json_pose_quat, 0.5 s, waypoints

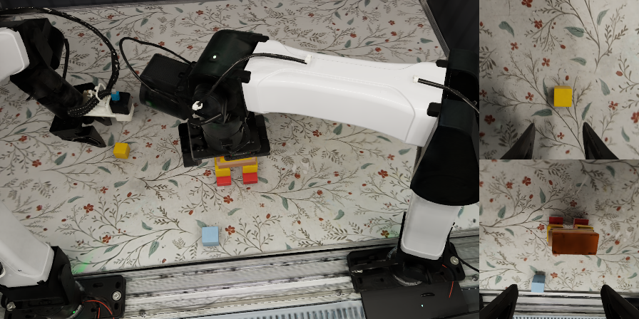R 192 4 153, 17 -1 -98, 7 -100 2, 83. L 304 244 77, -7 -33 -94, -98 18 1, 49. Camera -114 11 708, 46 -5 -88, -10 -100 0
{"right": {"position": [0.192, 0.004, 0.153], "rotation": [0.009, 0.996, 0.034, 0.087], "gripper": 0.083}, "left": {"position": [0.304, 0.244, 0.077], "rotation": [0.134, 0.632, -0.756, 0.108], "gripper": 0.049}}

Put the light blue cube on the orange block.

{"right": {"position": [0.108, 0.029, 0.125], "rotation": [0.008, 0.991, -0.004, 0.137], "gripper": 0.076}, "left": {"rotation": [0.134, 0.632, -0.756, 0.109]}}
